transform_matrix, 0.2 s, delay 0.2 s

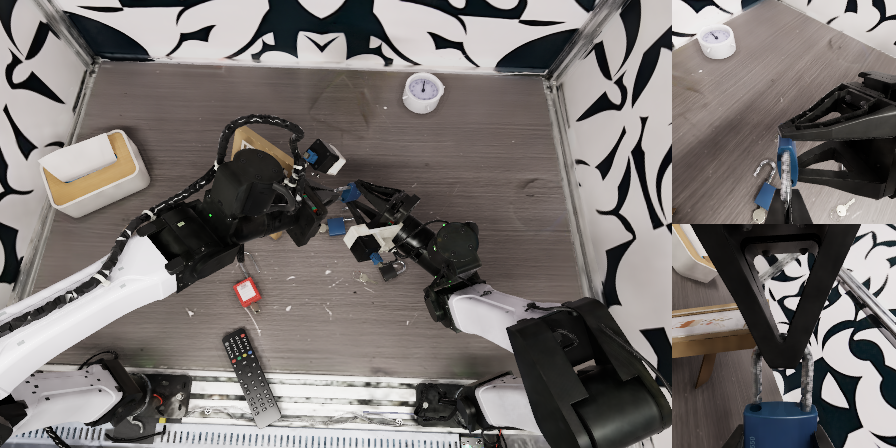R 332 -83 182, 61 79 2, 45 -37 81, 38. L 313 -38 214, 48 -68 -55, -79 -61 7, 5. Camera 66 -47 777, 34 0 -94, 3 -100 1
right matrix: -0.648 0.451 0.614 0.332 0.490 -0.371 0.789 -0.083 0.583 0.812 0.019 0.182; gripper: 0.038
left matrix: 0.389 -0.786 0.480 0.313 -0.402 -0.614 -0.680 -0.038 0.829 0.072 -0.554 0.214; gripper: 0.005

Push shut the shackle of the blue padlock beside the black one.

right matrix: -0.647 0.450 0.615 0.332 0.492 -0.370 0.788 -0.083 0.582 0.813 0.018 0.182; gripper: 0.000
left matrix: 0.397 -0.784 0.477 0.318 -0.402 -0.616 -0.678 -0.044 0.825 0.077 -0.559 0.208; gripper: 0.000
